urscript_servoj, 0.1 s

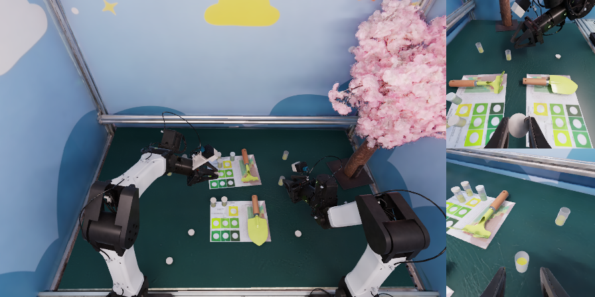R joints 7 101 32 44 -18 -10, 413 -202 72, 82 41 -41, 45 -89 0, 37. L joints -11 105 77 -34 58 57, 372 84 169, 8 -88 -47, -100 -9 1, 22. Camera -129 64 895, 65 -1 -76, 0 -100 1
servoj([0.1302, 1.7693, 0.5501, 0.7743, -0.3171, -0.1661]) # right
rq_move(155) # right
servoj([-0.1951, 1.8362, 1.3412, -0.5893, 1.0076, 1.0016]) # left
rq_move(197) # left

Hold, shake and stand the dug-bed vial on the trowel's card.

rq_move(153) # right
servoj([-0.1951, 1.8367, 1.3412, -0.5900, 1.0088, 1.0017]) # left
rq_move(232) # left
